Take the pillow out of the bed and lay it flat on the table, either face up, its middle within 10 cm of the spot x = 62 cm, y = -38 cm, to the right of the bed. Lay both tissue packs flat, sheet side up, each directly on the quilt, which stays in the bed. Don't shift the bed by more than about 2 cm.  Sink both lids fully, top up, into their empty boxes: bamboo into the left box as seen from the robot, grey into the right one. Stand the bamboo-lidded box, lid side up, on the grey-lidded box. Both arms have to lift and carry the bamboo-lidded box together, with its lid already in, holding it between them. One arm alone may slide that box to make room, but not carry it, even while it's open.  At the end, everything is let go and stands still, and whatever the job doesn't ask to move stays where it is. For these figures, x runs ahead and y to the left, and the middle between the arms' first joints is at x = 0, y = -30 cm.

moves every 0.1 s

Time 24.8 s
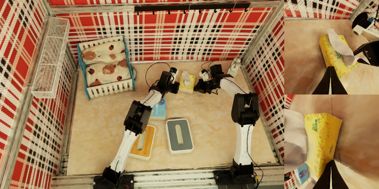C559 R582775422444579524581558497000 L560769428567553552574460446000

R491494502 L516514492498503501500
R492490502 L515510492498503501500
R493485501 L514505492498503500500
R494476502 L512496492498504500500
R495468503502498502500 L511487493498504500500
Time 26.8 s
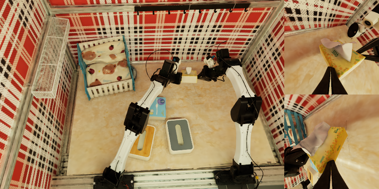C559 R583747426444579525581558498000 L560750430565557550576460448000

L508490497502504497500
L506492498502503498500
R497501499 L505495498
R497501499 L504497498
R497500500 L503497499
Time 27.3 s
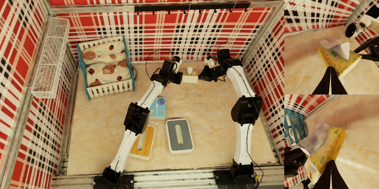C559 R584748426443579525581559497000 L561748430567556549574459446000

R497499500 L503497499
R497498500 L503497500
R498498501 L503497500
R498498501 L503498500
R498499500 L502499499
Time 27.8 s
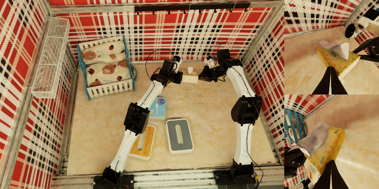C559 R584748426443579525581559497000 L561747430567555549574459446000

R498498500 L502500499
R498499500 L502500499
R498499500 L502501499
R498499500
R498499500
R498499500
hold
R498499500 L501501499
hold
L501501499
hold
R500499499 L499501499
R502499499 L498501499
L498501499
L498502499
R501499499 L498501499
R501499499 L498501499
R501498499 L498501499
R501497500 L498500499
